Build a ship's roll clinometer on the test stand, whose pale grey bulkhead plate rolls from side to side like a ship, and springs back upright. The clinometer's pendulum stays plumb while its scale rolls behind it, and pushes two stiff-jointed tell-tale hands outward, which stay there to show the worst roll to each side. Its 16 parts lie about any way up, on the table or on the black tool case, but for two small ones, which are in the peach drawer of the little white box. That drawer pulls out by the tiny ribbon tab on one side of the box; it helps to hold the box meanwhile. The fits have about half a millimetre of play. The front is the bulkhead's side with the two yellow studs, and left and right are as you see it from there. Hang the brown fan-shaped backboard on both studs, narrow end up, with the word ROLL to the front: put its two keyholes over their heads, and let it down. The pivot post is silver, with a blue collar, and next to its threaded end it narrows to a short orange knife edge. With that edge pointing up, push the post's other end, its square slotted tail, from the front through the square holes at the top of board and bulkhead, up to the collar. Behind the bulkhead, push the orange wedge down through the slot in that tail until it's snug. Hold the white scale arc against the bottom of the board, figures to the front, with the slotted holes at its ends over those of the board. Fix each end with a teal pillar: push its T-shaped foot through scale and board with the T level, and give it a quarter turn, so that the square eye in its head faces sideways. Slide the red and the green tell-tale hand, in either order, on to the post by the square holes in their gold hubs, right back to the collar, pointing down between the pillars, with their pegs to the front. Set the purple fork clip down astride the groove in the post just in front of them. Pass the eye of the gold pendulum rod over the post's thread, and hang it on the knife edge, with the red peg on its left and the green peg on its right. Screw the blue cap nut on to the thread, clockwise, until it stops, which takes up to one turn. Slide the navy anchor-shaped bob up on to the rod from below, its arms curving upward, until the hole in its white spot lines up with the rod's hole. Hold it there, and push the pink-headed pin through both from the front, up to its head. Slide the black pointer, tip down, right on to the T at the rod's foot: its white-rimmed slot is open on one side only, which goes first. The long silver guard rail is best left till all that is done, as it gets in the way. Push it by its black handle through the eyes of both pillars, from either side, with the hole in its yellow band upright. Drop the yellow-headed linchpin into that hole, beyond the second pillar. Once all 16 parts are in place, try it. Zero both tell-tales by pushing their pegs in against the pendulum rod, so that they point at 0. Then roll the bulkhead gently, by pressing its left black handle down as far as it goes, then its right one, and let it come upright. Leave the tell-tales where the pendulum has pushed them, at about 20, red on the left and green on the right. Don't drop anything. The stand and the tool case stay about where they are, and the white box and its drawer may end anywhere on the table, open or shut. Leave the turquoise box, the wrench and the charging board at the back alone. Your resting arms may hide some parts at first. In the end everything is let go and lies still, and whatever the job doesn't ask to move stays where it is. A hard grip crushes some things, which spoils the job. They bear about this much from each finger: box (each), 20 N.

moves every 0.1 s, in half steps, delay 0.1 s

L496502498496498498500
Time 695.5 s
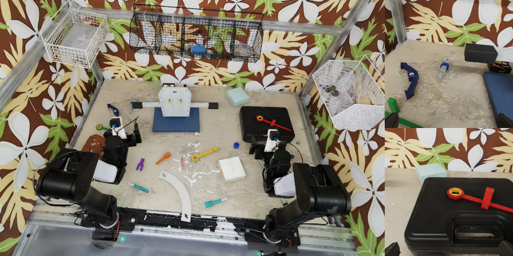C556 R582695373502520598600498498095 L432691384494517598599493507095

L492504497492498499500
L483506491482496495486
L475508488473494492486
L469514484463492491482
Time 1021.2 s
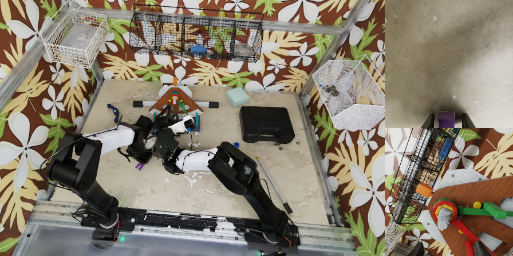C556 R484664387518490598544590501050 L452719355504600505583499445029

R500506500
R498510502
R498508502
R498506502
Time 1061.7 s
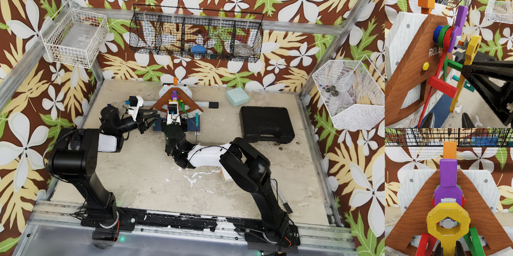C556 R486671393500500600600499500012 L468676389588504548547480414029

R497500508
R498500504
hold
hold
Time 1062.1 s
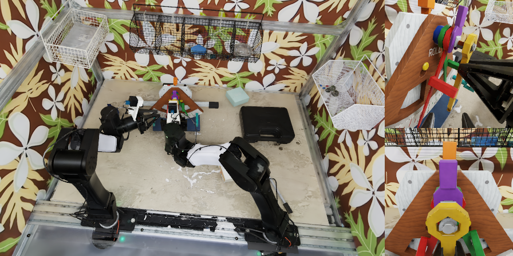C556 R486671394500500600600499500012 L468676389588504548547480414029

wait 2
R500500502
R500500504
R500500504
R500500506
R498500506
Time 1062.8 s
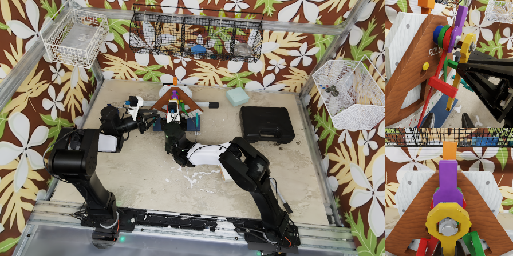C556 R486671395500500600600499500012 L468676389588504548547480414029

R501500508
R501500508
R500500506
R500500506
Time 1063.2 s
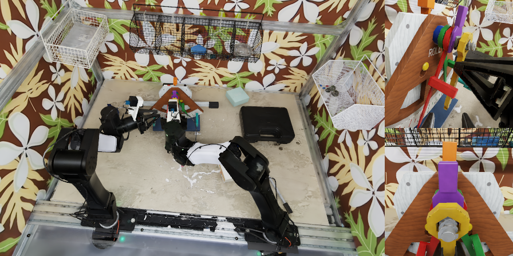C556 R486671396500500600600499500012 L468676389588504548547480414029

R500500506
R500500506
hold
hold
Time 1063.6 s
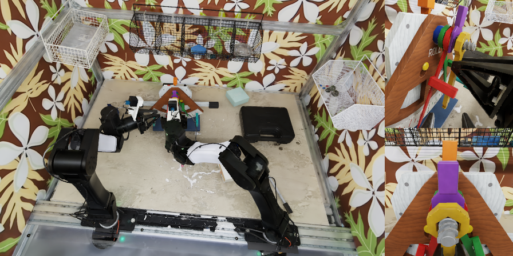C556 R486672397500501600600498500012 L468676389588504548547480414029

R498492498
R498492498
R498492498
R498492498
R498492498
R498492498
R498492498
R498492498
R498492498
R498494498
R500494500
R500496500
R500496500
R500496500
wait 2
R500500498
R500504498
R500506498
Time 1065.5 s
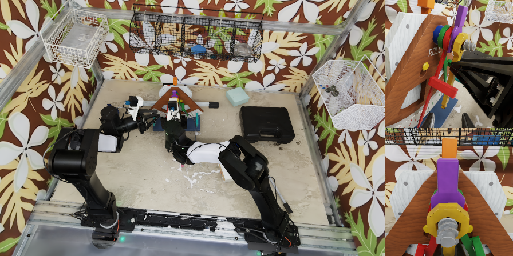C556 R486672397500500600600499500012 L468676389588504548547480414029

R502512500
R502514500
R502516500
R500518500
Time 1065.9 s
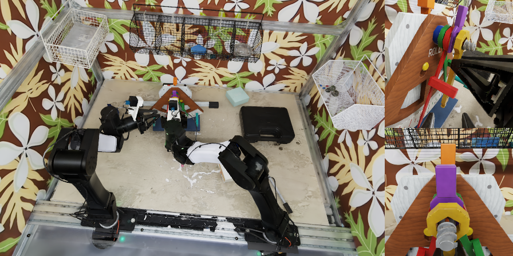C556 R486671397500499600600501500012 L468676389588504548547480414029

R500518498
R500516498
R502512498
R502508500
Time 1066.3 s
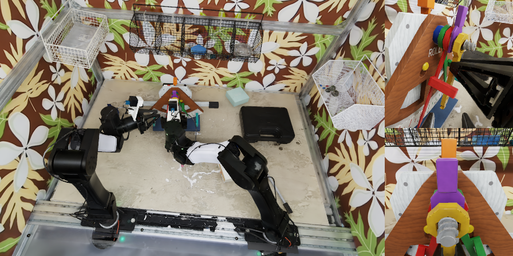C556 R486672397500500600600500500012 L468676389588504548547480414029

R502508500
R502508498
R502508498
R502506498
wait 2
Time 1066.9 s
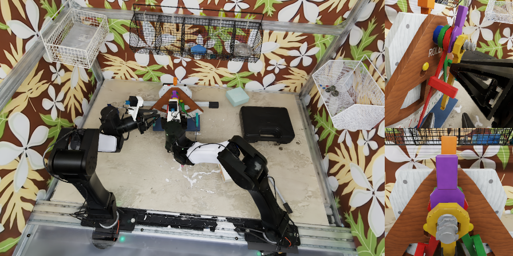C556 R486673397500500600600500500012 L468676389588504548547480414029

hold
hold
R500502500500500500514
R500504500500500500512
R500502500500500500510
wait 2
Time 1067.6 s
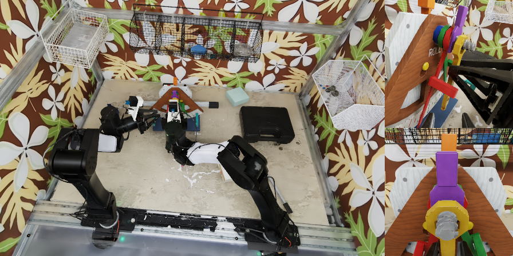C556 R486673397500500600600500500023 L468676389588504548547480414029

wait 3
R497498492
R495500482500498500500
R497500464
R498498446
R507490437496496498500
R519474440494494496500
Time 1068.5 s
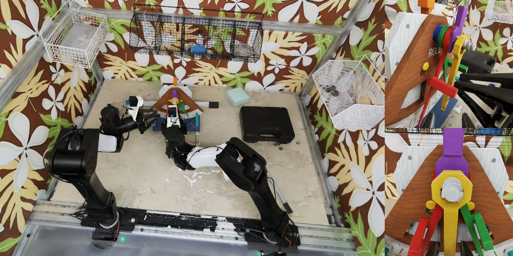C556 R485680390497504600600494503023 L468676389588504548547480414029

R541462463487492493500
R551460482481490489500
R554480492473484484507
R558502495466480477507
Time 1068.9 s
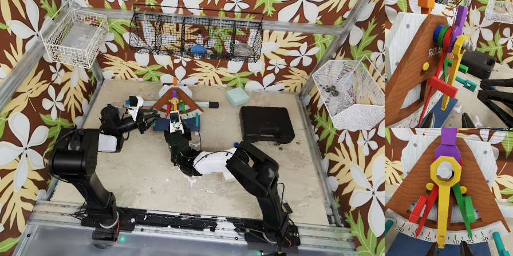C556 R491677385492512599599489509026 L468676389588504548547480414029

R558520493462478471507
R553528488459474467500
R551528486459472467506
R553528484459472467500
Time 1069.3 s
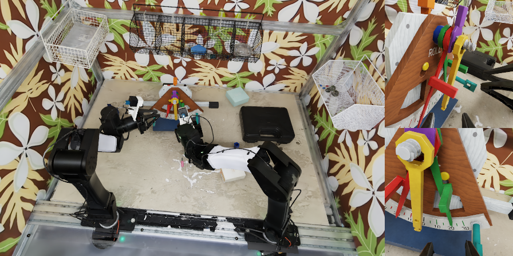C556 R500681385486532594595479521034 L468676389588504548547480414029

R555526482459470465500
R556526477459470463500
R556524475457468463500
R554520476459468465500
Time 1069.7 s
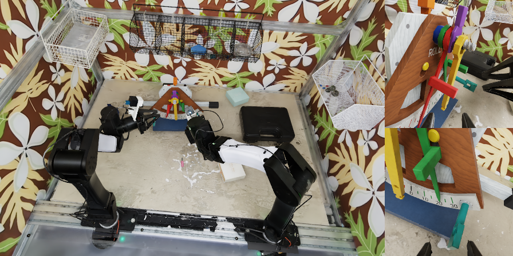C556 R509688384483554583588470537036 L468676389588504548547480414029

R550510478461468467500
R550502478461468469500
R550498478463468469500
R552498476463468469500
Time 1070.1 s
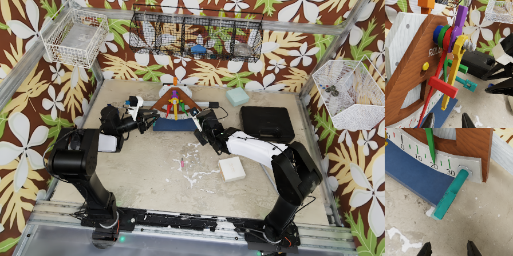C556 R518693383484572567577467554036 L468676389588504548547480414029

R556504473461468467500
R556512473459468465500
R558520471457466465500
R562532469453466464500
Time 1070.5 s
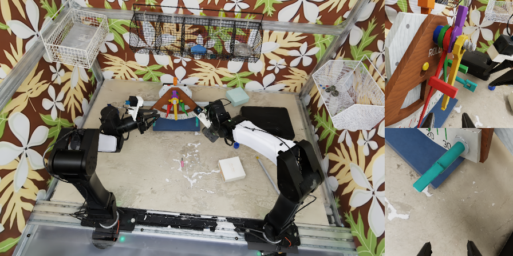C556 R526694383489584553565466568036 L468676389588504548547480414029

R563534465453466464500
R563530465453468464500
R563526463453468466500
R565524463453468466500
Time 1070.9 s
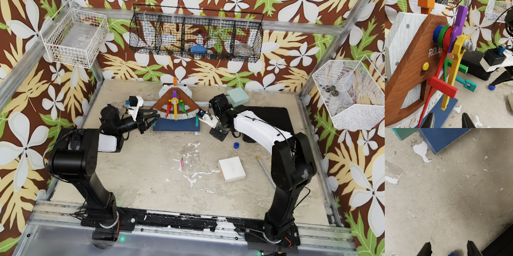C556 R535699381498594533551472581036 L468676389588504548547480414029

R567522462451468466500
R567520462453468466500
R551510464464474473500
R549506462466478477500
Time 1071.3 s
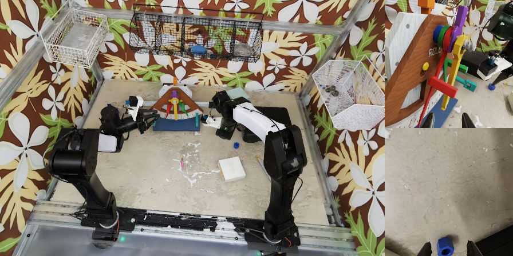C556 R543704380508598516537482591036 L468676389588504548547480414029

R545500466470480478500
R544500474472482478500
R542500475472484480500
R534496475479488484500
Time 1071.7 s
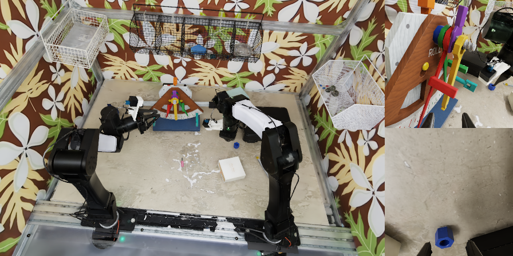C556 R547706379515599506529489595036 L468676389588504548547480414029

R532494475479488486500
R532492477481490486500
R532494479479490486500
R534496477479490486500
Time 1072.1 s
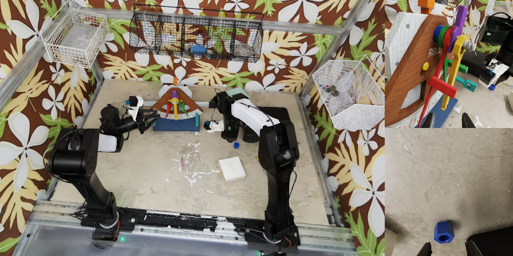C556 R549707378520598502526493596036 L468676389588504548547480414029

R528494478481490487500
R524490476483492489500
R520488480485492491500
R518488480487494493500
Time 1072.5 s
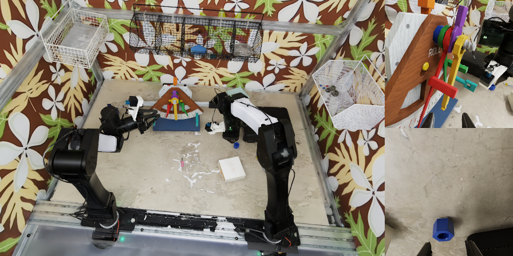C556 R551708378523597499523496597036 L468676389588504548547480414029

R516488481488496495500
R516488481488496495500
R516488481488496495500
R516488481490496495500
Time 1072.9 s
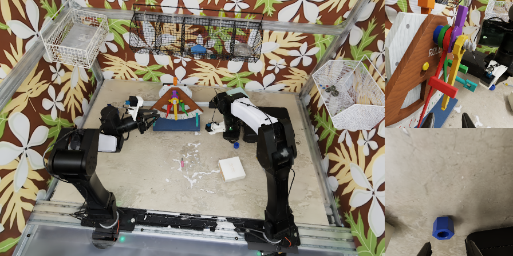C556 R552707377523597498522497597036 L468676389588504548547480414029

R513492483490498495500
R511494485492498497500
R505494490
R504498494
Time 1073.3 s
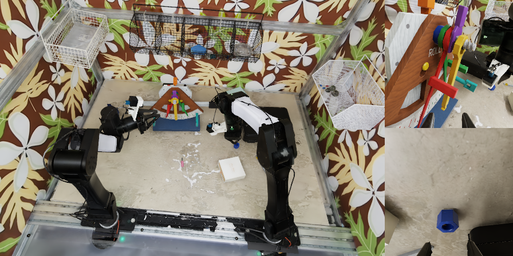C556 R553707375525597494521500598036 L468676389588504548547480414029

hold
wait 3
R502506502
R504512502502498500500
R508528501502496500500
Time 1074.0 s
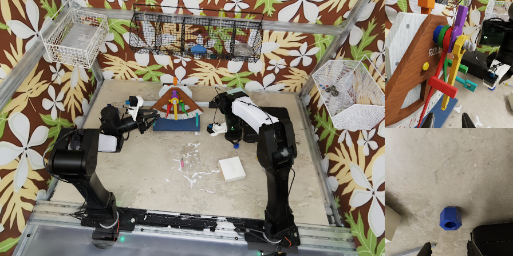C556 R554707375525596494521501598036 L468676389588504548547480414029

R512540499502494500500
R510534501502494500500
R506530505504494502500
R505524510506496502500
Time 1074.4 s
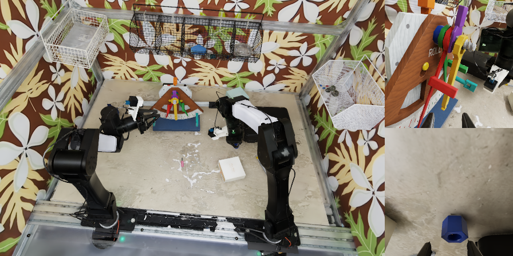C556 R556712374526596493518502598036 L468676389588504548547480414029

R504526506504496502500
R502520506
R502518506
R502520504
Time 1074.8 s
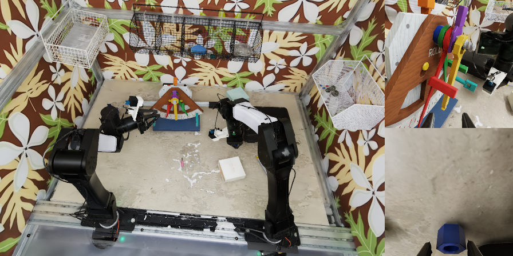C556 R556715375526596494517501599036 L468676389588504548547480414029

R504524500
R504522500
R504520500
R502518502
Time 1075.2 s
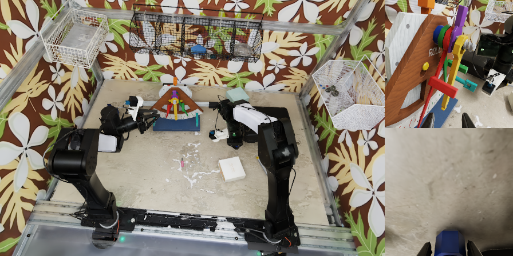C556 R557716375526596495517501599036 L468676389588504548547480414029

R502516500
R502514500
R502512498
R502512498
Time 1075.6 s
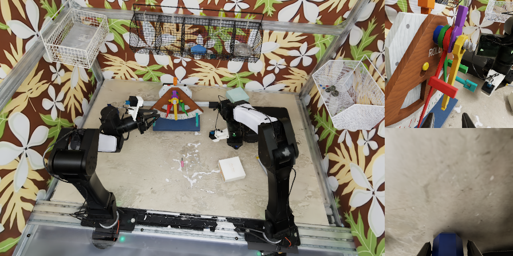C556 R557717375526597495517500599036 L468676389588504548547480414029

R502512496
R502510498
R500508500
R500504500
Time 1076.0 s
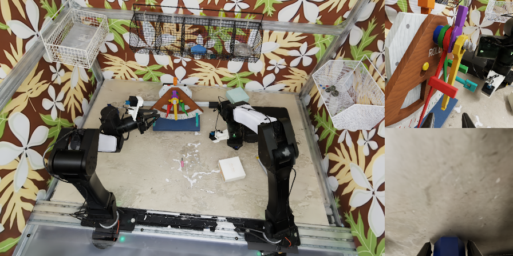C556 R557718375526597495517500599036 L468676389588504548547480414029

hold
hold
hold
R500500498500500500464
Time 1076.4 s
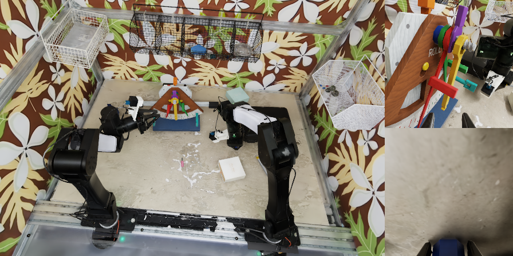C556 R557718375526597495517500599036 L468676389588504548547480414029

R500500498500500500464
R500500500500500500474
R500500500500500500474
R500500500500500500474
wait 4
R496492498 L507498491496502498500
R492482499 L513496485490504497500
R486462495500498504490 L525492468475510494500
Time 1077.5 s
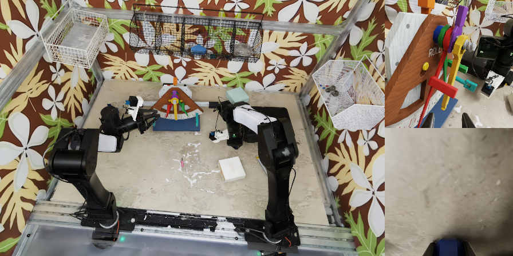C556 R557718375526597495517500599027 L468676389588504548547479414029

R479442492501498510490 L534486451465512491500
R471426486504500522490 L543480436459516489500
R460416481509500535490 L545486430453518488500
R448406472512500547490 L545492430445520488500
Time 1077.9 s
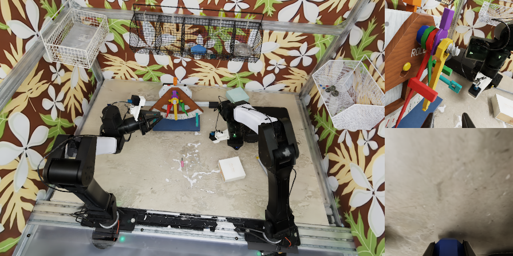C556 R556714373521598494517503599027 L473672382590506542542465416029

R439408461512498555490 L546498426441520489500
R434418457511496559490 L548496422439522487505
R432424459511496563490 L548494420439522487505
R431424463511496565490 L544494422439522487500
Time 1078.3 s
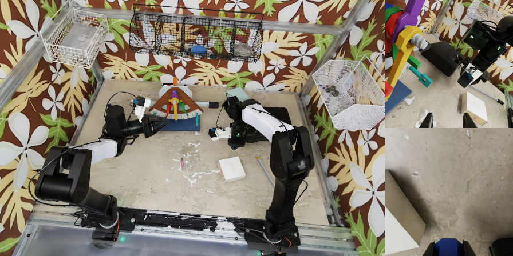C556 R549704365498600497515503599027 L480670373594510532532442425033

R429420466513496567490 L542494424441522489500
R429420468513496565490 L542492424443522489500
R429420468515496565490 L542490422441522489500
R427418468515496565490 L544488420441522487500
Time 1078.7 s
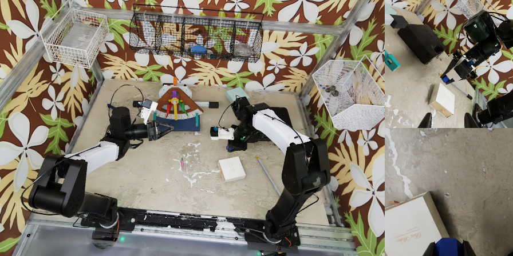C556 R542696358471596500514504599027 L487668363597511520521423440033

R427414468515496567490 L542486420441522487500
R425410468515496567490 L542484420443522487500
R427406468516498569490 L542478422445520486500
R425404464514498569490 L542472422447520486500
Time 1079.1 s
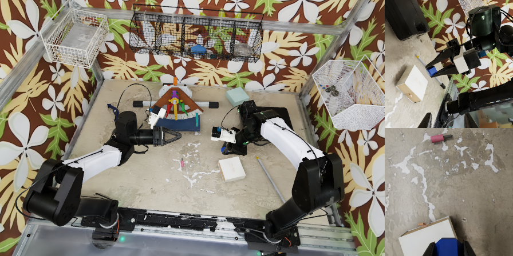C556 R534689351447585503512504599027 L494667352599510508512407465033

R425402464514496571490 L540468427449520484500
R425400464514496571490 L535468435453516486500
R427398464514496571490 L531470441457514485500
R431398465514496569490 L525472456467510489500
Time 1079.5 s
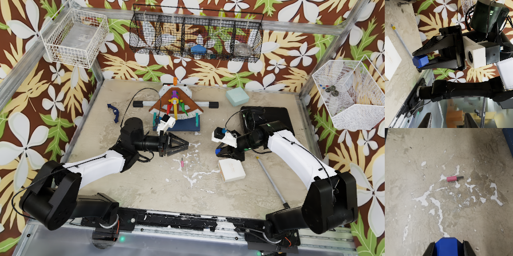C556 R526681345426567507512504599027 L501665342600505496505401489033

R435400469513494563490 L516474469477506490500
R446410478512494553490 L509478481487504491500
R454416482512494545490 L503484486493502493500
R463424483511494541490 L501488490
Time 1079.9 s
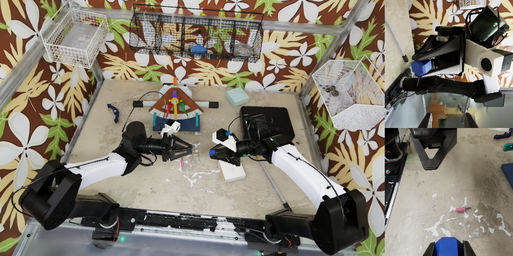C556 R520674341413549509512503599027 L503663339600501493501400500033

R466428481511494537490 L501492490
R470432482511494533490 L501494490
R473434484512494529490 L501496490
R477438486512492525490 L501496492
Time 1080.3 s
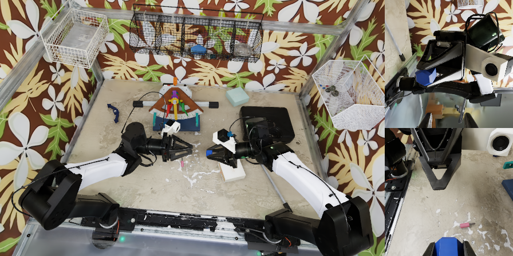C556 R517670339408539509512504599027 L503662338600500492500400501033

R481440486512492525490 L500494496
R481442484512492525490 L500494498
R482446481512492523490
R485446483512492519490
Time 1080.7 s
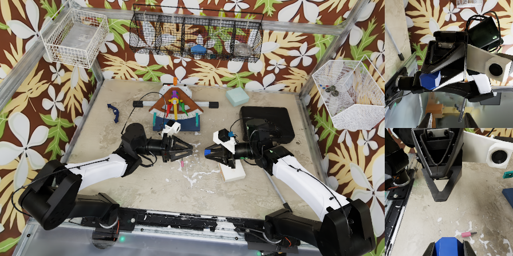C556 R515668338406533509511504599027 L503662338600499492499400500033

R487448487511494517490
R489454489511494513490
R491458489511494513490
R493460489509494511490
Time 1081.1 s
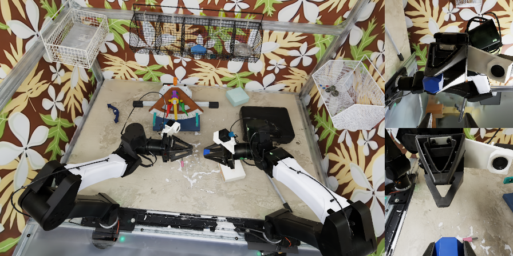C556 R514667338405531509511504599027 L503661337600499492499400500033

R493460489509494511490
R493466489509494509490
R495476492506496505490
R498488498
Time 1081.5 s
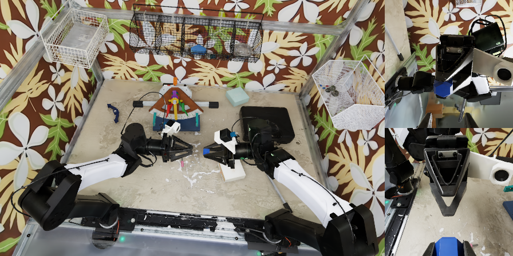C556 R513663336404527508509500600027 L503661337600499492499400500033

R500494502
R500496502
R500496502
R500496502
R500496504
R500496504
R500496502
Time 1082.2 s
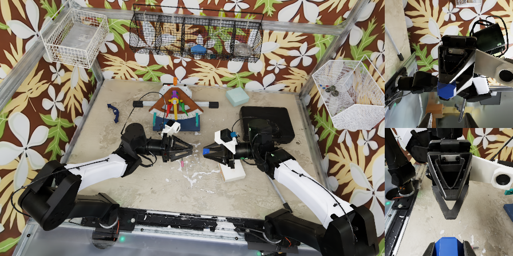C556 R513662336404526508508500600027 L503661337600499492499400500033

hold
hold
hold
hold
L508500499
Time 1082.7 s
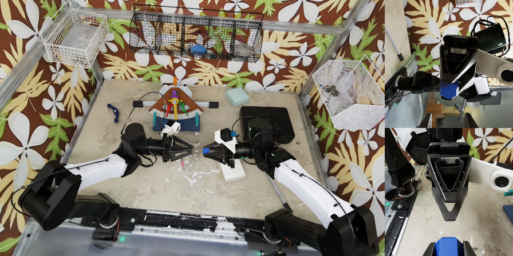C556 R513662336404526508508500600027 L503661337600499492499400500033

L514500499
L530500498
L540498501
L535498507
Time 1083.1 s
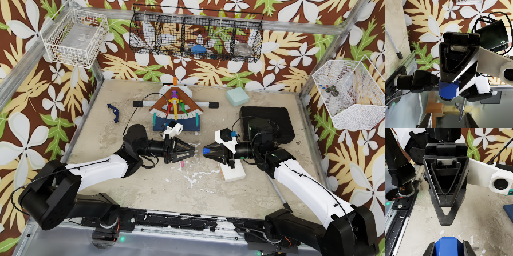C556 R513662336404526508508500600027 L506662335600500490500400501033

L533492513502494498500
L529488516504494498500
L531488514504496498500
L525486514504496496500
